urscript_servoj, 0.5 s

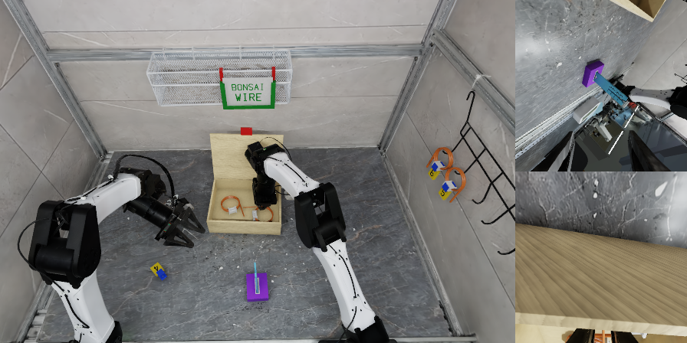R joints 26 145 130 -73 -5 109, 446 -73 40, 0 9 -100, -99 -12 -1, 17. L joints -9 109 78 -79 56 -8, 271 117 149, -31 -80 -52, 32 -60 73, 55. Camera -129 -58 885, 65 0 -76, -1 -100 -1
servoj([0.4586, 2.5250, 2.2645, -1.2693, -0.0788, 1.8974]) # right
rq_move(210) # right
servoj([-0.1572, 1.9092, 1.3653, -1.3731, 0.9845, -0.1322]) # left
rq_move(107) # left

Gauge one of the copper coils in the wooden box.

servoj([0.4596, 2.5306, 2.2599, -1.2652, -0.0694, 1.8961]) # right
rq_move(212) # right
servoj([-0.1572, 1.9092, 1.3653, -1.3731, 0.9814, -0.1322]) # left
rq_move(105) # left
